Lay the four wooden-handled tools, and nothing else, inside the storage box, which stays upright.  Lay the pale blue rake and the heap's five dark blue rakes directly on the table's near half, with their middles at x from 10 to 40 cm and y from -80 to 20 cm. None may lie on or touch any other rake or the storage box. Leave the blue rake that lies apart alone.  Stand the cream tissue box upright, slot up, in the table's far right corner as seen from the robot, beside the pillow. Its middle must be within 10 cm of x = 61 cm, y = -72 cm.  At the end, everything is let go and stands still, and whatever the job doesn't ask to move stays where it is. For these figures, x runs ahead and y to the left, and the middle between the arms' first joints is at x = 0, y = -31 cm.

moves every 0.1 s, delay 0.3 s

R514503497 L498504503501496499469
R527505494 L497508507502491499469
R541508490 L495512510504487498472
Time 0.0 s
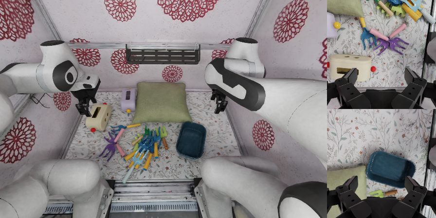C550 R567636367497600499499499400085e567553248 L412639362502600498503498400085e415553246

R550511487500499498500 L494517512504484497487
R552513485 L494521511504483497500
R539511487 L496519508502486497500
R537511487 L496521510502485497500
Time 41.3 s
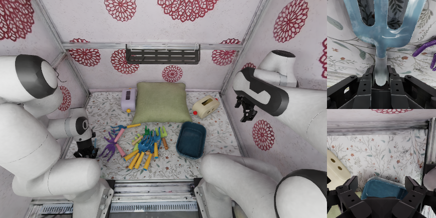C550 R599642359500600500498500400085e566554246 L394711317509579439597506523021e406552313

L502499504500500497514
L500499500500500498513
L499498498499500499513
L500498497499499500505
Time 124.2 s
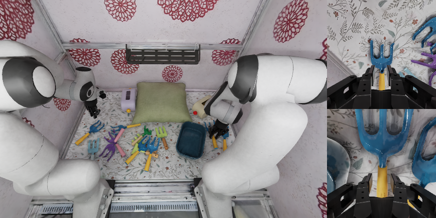C550 R586710362485596477599516503034e570552318 L388686386483598486582506443023e411549305

hold
hold
hold
hold
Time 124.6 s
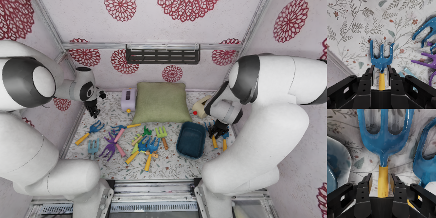C550 R586709361485596477599516503034e570552316 L388686386483598486582506443023e411549305

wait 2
R502488503
R503476505
R504458507
R504443508
R489447505499499499500
R474456500498498499500
R465470495497497497500
R458484491496496496500
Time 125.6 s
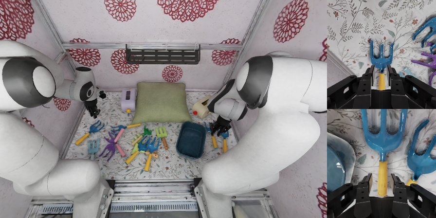C550 R587700363484596477599517503034e572549308 L388686386483598486582506443023e411549305

R456494489496495495500
R455498488495495495500
R471499491496496495500
R471499492496496495500
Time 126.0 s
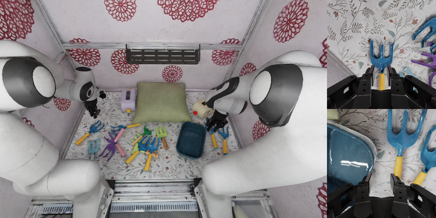C550 R576690363484596475598517505034e572546296 L388686386483598486582506443023e411549305

R469498492497497496500
R463498491496496495500
R471498493497497496500
R467498493497497496500
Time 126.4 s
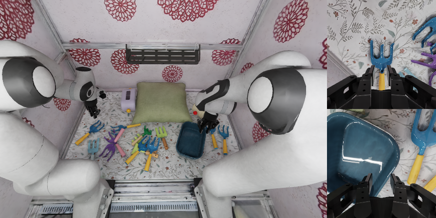C550 R564690360488595471598515509034e570546295 L388686386483598486582506443023e411549305

R464498493497498497500
R458498492497498497500
R468498495497499497500
R466498495497498497500
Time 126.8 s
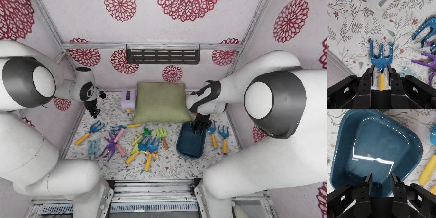C550 R554690358493595469598512514034e568546295 L388686386483598486582506443023e411549305

R463498496497498496500
R456499496496497496500
R465500499497498496500
R463501499496498496500
